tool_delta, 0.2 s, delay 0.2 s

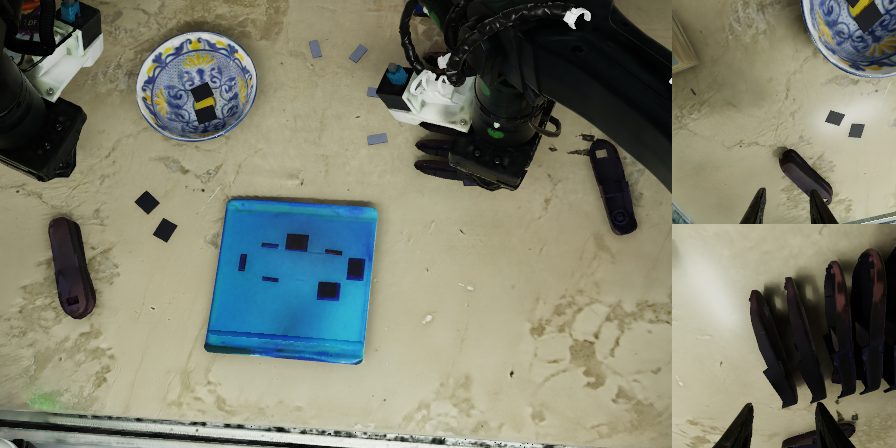R 119 806 323, 4 100 -4, 42 2 91, 44. L -291 753 310, 0 100 0, 90 0 -43, 29. Camera 860, -4 95 31, 100 4 0

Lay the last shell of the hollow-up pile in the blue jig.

R461516492499506542501 L500500500500500500499
